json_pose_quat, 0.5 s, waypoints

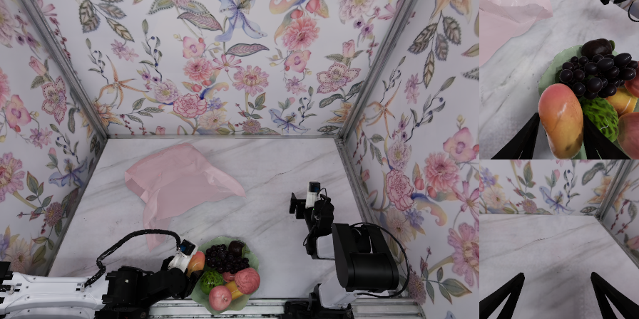R 370 -314 82, 95 -1 -33, 0 -100 3, 94. L 118 74 76, 56 -48 -68, -57 -82 10, 57. Camera -127 -62 884, 64 -1 -77, 0 -100 1
{"right": {"position": [0.370, -0.314, 0.082], "rotation": [0.012, 0.814, 0.006, 0.580], "gripper": 0.094}, "left": {"position": [0.118, 0.074, 0.076], "rotation": [0.165, 0.880, -0.255, 0.365], "gripper": 0.057}}

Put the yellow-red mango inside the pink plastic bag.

{"left": {"position": [0.117, 0.068, 0.080], "rotation": [0.183, 0.877, -0.256, 0.363], "gripper": 0.036}}
